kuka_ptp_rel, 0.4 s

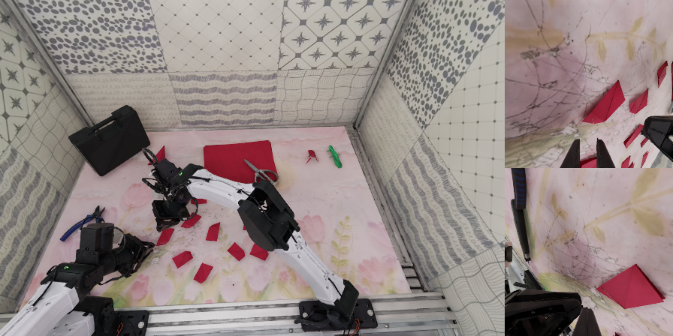R joints 54 141 123 -50 -35 33, 249 199 62, -30 59 -75, 34 -67 -66, 0. L joints -8 40 13 -25 16 -68, 195 228 38, 53 -37 -76, 62 -44 65, 15. Camera -106 -68 794, 62 -3 -79, -5 -100 0

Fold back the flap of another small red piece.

R: PTP_REL {A1 -0.08, A2 -0.04, A3 -1.59, A4 1.84, A5 -0.21, A6 -0.07}
L: PTP_REL {A1 -0.39, A2 3.36, A3 -1.17, A4 4.62, A5 -0.28, A6 0.04}
L: GRIP(16.0)
